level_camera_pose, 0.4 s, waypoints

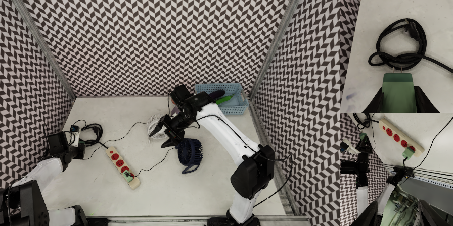R -52 607 369, -71 67 -20, 68 60 -42, 60. L -449 790 442, -14 73 67, 98 18 0, 40. Camera 875, -1 77 64, 100 1 0
R487652342429567480568560458060 L388698360486573567598518500040

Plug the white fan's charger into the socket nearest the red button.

L402693356487595528591523464000
